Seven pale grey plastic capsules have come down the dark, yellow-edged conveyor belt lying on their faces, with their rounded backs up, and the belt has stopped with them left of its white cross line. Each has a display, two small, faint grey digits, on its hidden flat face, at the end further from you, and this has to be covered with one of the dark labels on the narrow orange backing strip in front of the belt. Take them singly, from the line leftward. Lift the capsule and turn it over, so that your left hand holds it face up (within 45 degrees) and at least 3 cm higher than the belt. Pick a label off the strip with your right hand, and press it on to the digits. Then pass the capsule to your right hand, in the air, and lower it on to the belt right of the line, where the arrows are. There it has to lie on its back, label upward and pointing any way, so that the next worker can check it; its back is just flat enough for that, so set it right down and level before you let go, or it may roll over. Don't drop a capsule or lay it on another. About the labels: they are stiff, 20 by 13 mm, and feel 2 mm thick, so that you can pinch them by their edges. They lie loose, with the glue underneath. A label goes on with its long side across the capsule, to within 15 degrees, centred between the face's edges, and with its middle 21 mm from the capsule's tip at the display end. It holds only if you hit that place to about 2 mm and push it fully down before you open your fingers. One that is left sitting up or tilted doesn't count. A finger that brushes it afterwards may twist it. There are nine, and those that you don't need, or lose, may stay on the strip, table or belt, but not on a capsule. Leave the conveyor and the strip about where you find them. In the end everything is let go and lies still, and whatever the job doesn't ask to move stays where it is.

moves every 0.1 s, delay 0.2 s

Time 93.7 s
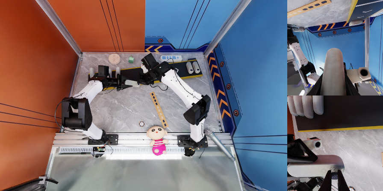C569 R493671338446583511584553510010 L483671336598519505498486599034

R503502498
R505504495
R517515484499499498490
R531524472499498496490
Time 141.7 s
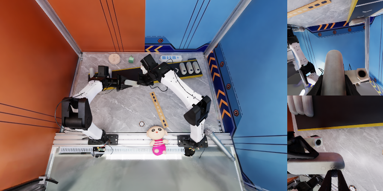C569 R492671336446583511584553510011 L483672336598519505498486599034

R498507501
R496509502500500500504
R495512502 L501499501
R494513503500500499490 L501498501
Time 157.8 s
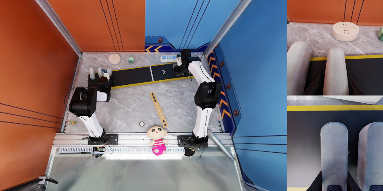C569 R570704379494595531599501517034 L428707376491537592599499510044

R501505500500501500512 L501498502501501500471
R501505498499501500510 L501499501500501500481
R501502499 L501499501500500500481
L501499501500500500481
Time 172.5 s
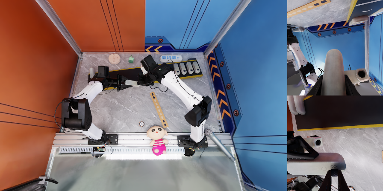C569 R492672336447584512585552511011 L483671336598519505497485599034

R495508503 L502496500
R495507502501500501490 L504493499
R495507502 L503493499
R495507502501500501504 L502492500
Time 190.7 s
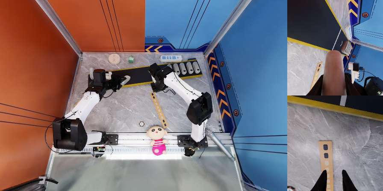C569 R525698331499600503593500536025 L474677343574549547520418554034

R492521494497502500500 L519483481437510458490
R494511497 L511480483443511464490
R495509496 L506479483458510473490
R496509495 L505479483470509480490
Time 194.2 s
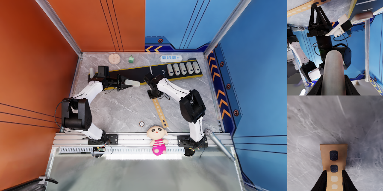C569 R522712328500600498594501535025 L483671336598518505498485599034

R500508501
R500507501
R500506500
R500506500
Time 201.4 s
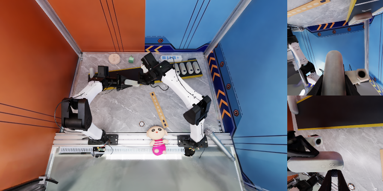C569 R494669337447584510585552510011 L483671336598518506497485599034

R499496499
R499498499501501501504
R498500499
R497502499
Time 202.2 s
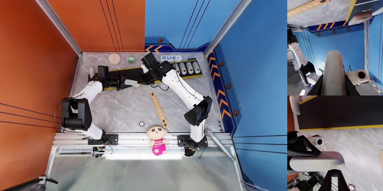C569 R493668337446583512584553511011 L483671336598518506497485599034

R498503499
R498503499499500499490
R499503500
R499503500499500499504
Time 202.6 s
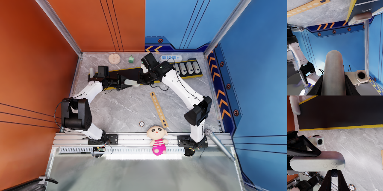C569 R493668336446583512584553511011 L483671336598518506497485599034

R500502501
R500503501499500499490
R500504500
R500507500498500499504
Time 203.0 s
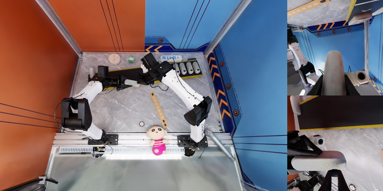C569 R493667336446583513584553511011 L483671336598518506497485599034

R500508500
R500506500499500499490
R500503500
R500500500500500500504
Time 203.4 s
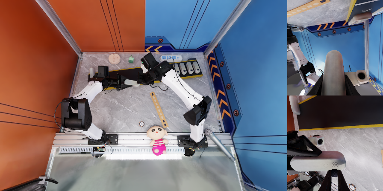C569 R493669336447584511585552510011 L483671336598518506497485599034

hold
R501501500500500500490
R502502500
R500505501500500500504
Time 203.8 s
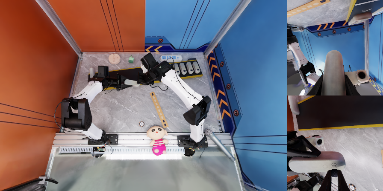C569 R493669336447584511585552510011 L483671336598518506497485599034

R498508501
R496511502500500500490
R493514503
R491515503501500501504
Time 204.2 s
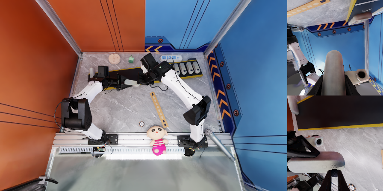C569 R493670336447584511585552510011 L483671336598518506497485599034

R491516503 L501499499
R494514503500500500490 L502497499
R496510502 L503494499
R496508502500500500504 L503493499
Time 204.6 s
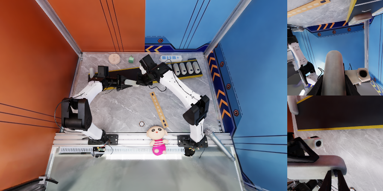C569 R491672337447584512584553511011 L483672336598519506497486599034

R497507501 L503492498
R498504500500500500490 L502493498
R499501499 L501494499502502499490
R500499498500500500504 L500495499502502499490
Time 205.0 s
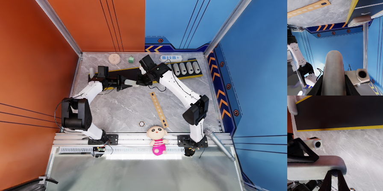C569 R491673337447584512585552510011 L483672337598520507496487599034

R501496498 L500496499502502499490
R501496499 L500496500502501498490
R501496500500500501490 L500495501
R501496501 L500495501
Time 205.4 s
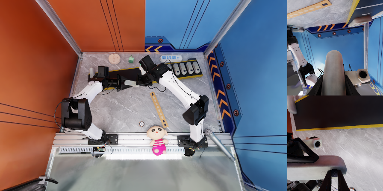C569 R491673336447584511585552510011 L483672336598520506497487599034

R501495501501500501504 L501495501502501498490
R501495501 L501495501502501498490
R501496501501500501490 L501495501
R501496500 L500495501
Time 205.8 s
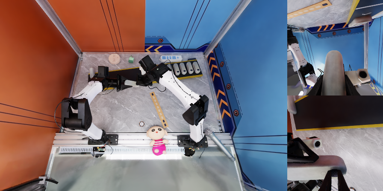C569 R491673337447584511585552510011 L483672336598520506497487599034

R501496500500500501504 L501496500
R501496499 L501496500
R501496499500500500490 L501496500
R501497498 L500497499
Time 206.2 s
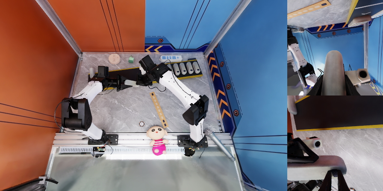C569 R491673337447584512585552510011 L483672337598520506496486599034

R501497498500500500504 L500497499
R501497498 L501497499
R501497498500500500490 L501497499
R501498498 L500498499
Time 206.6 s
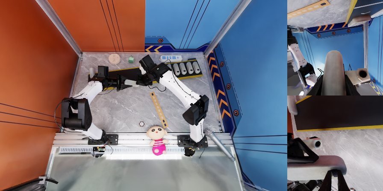C569 R491673337447584512585552510011 L483672337598520506496486599034

R501499498500500500504 L500498499
hold
R500500499500500500490
hold
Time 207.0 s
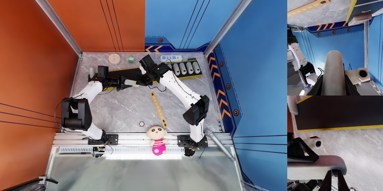C569 R491672337446584512584553510011 L483671336598518506497485599034

R500501500500500500504
hold
R500501500500500500528
R500501500500500500527
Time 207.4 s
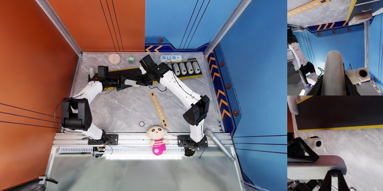C569 R491672337446584512584553510011 L483671336598518505497485599034

R500501500500500500518
hold
hold
hold
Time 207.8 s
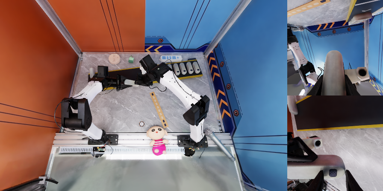C569 R491672336447584511585552510037 L482671336598518506497485599034

R500498500
R502495500
R507488499
R511480498
R512478497502498500500
R509475498505495501500
R506476501514486503500
R504479504522477504500
R502484504533465505515
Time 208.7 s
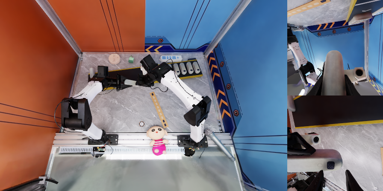C569 R494669334447584510585551517037 L482671336598518506497485599034

R499487507541456506515
R494488510548449507508
R489484513552446508500
R486482513554444509500
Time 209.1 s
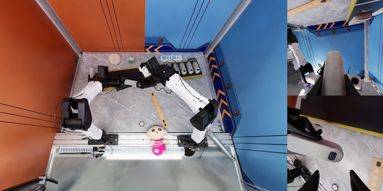C569 R496670333441580512571544556051 L482671336598518505497486599034

R485481511555443510500
R486481509550448509500
R487482506545453509500
R489483504534465507500
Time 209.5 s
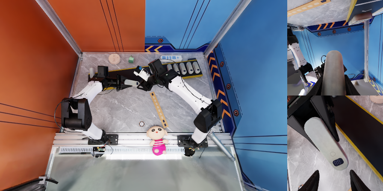C569 R494670335428569510522508597051 L482671336598518505497486599034

R492488503524475506500
R495492503514485504500
R497495504508492503500
R498496505505496503500
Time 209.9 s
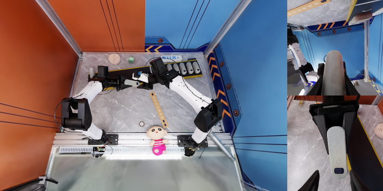C569 R492667335423564507498487599051 L482671336598518505497486599034

R498497506503497503500
R498497505502498503500
R499498505
R499500504
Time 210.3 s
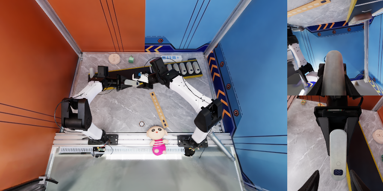C569 R491666336422562507496484599051 L482671336598518506497486599034

R498501502
R498502502
R499502502
R499501501
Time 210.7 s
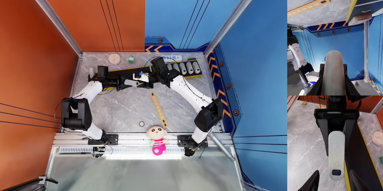C569 R491666336421561507496483599051 L482671336598518506497486599034

hold
R500497501
R500498500
hold
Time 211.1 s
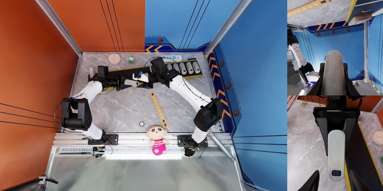C569 R491666337421561507496483599051 L482671336598518506497486599034

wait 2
R499503500
R498505501
R493513503
R488522505
R486526506
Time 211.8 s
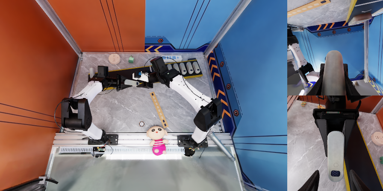C569 R491666337421561507496483598051 L482671336598518506497486599034

R486527505
R489520501
R494514500
R498510499
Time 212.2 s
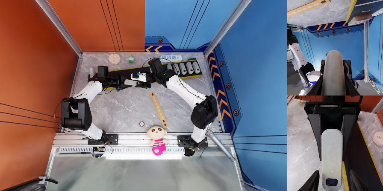C569 R487672339420560506495483598051 L482671336598518506497486599034

R499510499
R500511498
R500509498
R500506499499500498463
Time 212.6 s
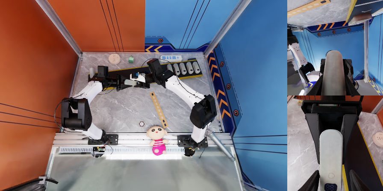C569 R486673339421560507496483598051 L482671336598518506497486599034

R500503500500500499463
R500502500500500499479
R500501501500500499481
R500501502500500499481
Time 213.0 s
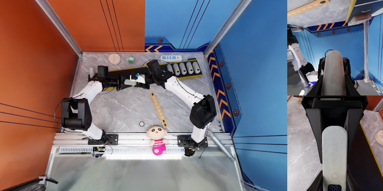C569 R486674339421561507496484599034 L482671337598519506497485599034

R500501501500500500481
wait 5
L500500499500501500519
L500500499500501500519
R507500501 L500500499500501500515
R514491499 L500502499
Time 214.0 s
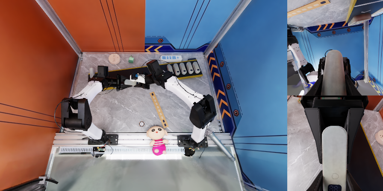C569 R486677339422563507496485599034 L483671337598519506497485599051

R525485498502499503490 L499504499
R535484497502499503490 L500504500
R541478500502502503490 L500503500500499500500
R539468502502504504490 L500503501501499501500
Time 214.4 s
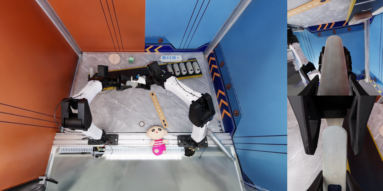C569 R492683340425566506498488599034 L483670336598519505498485599051

R540467510498515503490 L499503501512496505500
R544472518494525500490 L498504501521494510500
R550481527488538495490 L488504506539490520500
R554488534484548492490 L478502516553487528500
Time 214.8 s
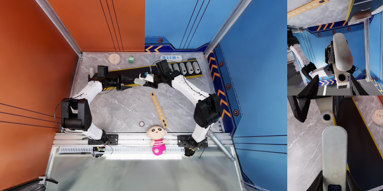C569 R505680345428568514511491599034 L483672335598520507497479598051

R555490538482554490490 L456505528562486538500
R554489543483557490490 L438510536565485544500
R555497546482558490490 L421515544564485551500
R558510543480559489490 L413519544560486556500
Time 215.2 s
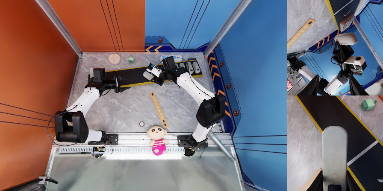C569 R520680356449580532555501584034 L475671339588535532501432573051

R559520537479557488490 L412518544556488562492
R558522532480553488490 L410515544553489566492
R549519521485541491490 L409514544547489570495
R541515512489531494490 L407511544543488573500
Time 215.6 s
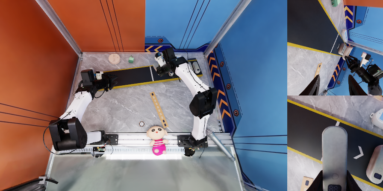C569 R534687372479591536590504543034 L450678350560549564536413534044

R529507499493519496490 L405510545537486575500
R517497498497511498490 L403514544531484576500
R508490498500506500490 L404519542523483569500
R505487501502503501490 L406518539518482563500
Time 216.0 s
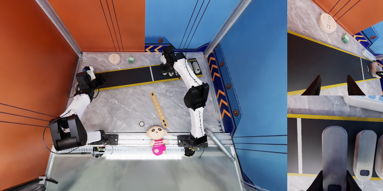C569 R543694375493595529598501520034 L425686361521550584583445512044

R503487502502502501490 L419510532515485548500
R503487502503502501490 L432503526513488535500
R502487502503502501490 L452489519512491523500
R502488501 L467480516512494515500
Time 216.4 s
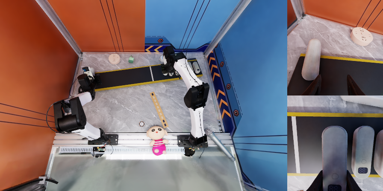C569 R543694375494596529598501519034 L404699368491548587598487518044

R502489501 L479478512510495511500
R502489501 L483482509508495508500
R502489501 L485487507506495506500
R501489501 L485490506505495505500
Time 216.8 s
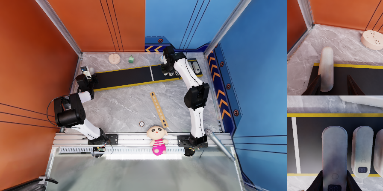C569 R543694375494596529598501518034 L399697371486541590598495518044

R501490501 L485490505505495504500
R501492501 L487491504505495504500
R500496500 L491493502504496503500
L496496502502498502500
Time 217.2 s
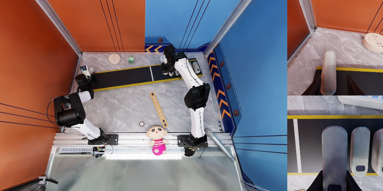C569 R543691375493595531598501517034 L396695372482538591598497520044

R500504500
R500505500
R500504500
R500503500 L501502500
